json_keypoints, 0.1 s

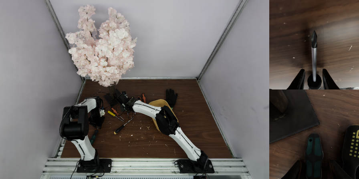R 429 135 18, 56 14 -82, 26 -97 1, 50. L 244 334 22, -26 5 -96, -23 -97 1, 33. Camera -116 65 881, 64 0 -77, 0 -100 0
{"right": {"points": [362.0, 118.8, 116.2, 419.9, 168.9, 17.3, 437.8, 101.1, 18.3]}, "left": {"points": [275.2, 327.9, 138.0, 238.2, 308.7, 22.4, 250.1, 359.9, 22.1]}}

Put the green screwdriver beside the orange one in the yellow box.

{"right": {"points": [364.7, 118.1, 114.5, 427.2, 151.4, 16.2, 435.9, 118.8, 16.5]}, "left": {"points": [275.2, 327.9, 138.1, 238.4, 309.2, 22.5, 250.1, 359.4, 22.2]}}
